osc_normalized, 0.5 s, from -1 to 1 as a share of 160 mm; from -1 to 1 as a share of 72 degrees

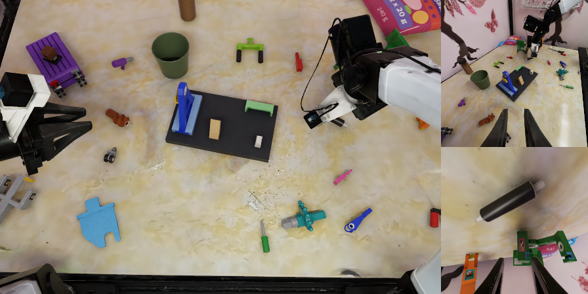R 408 -269 65, 41 -33 -85, 84 51 21, 40. L 256 233 227, 47 -82 -34, -87 -49 -4, 22. Camera -2 12 712, 41 1 -91, 1 -100 -1

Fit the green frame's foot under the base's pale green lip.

[-0.003, -0.001, 0.002, 0.002, 0.000, -0.001, 0.14, -0.002, -0.002, 0.000, 0.000, -0.001, -0.001, 0.52]
